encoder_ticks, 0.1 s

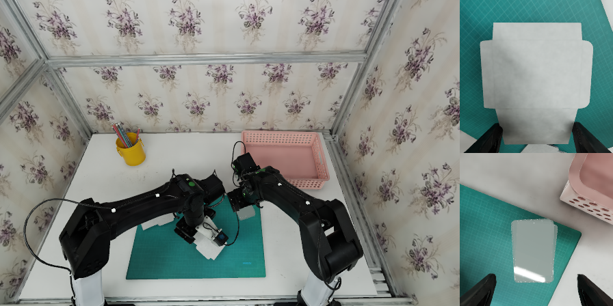R joints 26 100 70 -43 2 6, 341 -135 80, 29 11 -95, 36 -93 0, 82. L joints -50 111 88 -67 1 78, 232 27 78, -1 0 -100, -79 61 1, 68. Camera -115 -77 881, 64 0 -76, -1 -100 0
2340,3186,2847,1561,2069,2112,82,1476,3314,3045,1289,2055,2933,68

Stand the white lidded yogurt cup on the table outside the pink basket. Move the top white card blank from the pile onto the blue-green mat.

2340,3205,2840,1586,2067,2104,81,1485,3323,3018,1326,2054,2940,65
